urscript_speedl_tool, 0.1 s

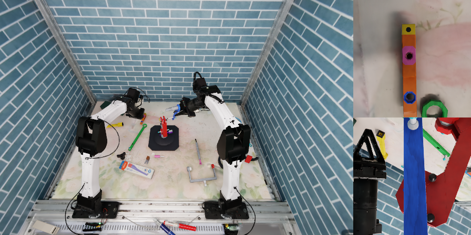R 6 616 559, -77 63 6, 28 43 -86, 13. L -231 765 669, 9 90 43, 98 0 -22, 37. Camera 861, 1 76 65, 100 -1 0

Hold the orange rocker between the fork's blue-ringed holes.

speedl(in_tool([0.000, 0.000, 0.000, 0.00, 0.00, 0.00]), a=5) # right
rq_move(255) # right
speedl(in_tool([0.015, -0.001, 0.086, 0.02, -0.01, 0.00]), a=5) # left
rq_move(151) # left
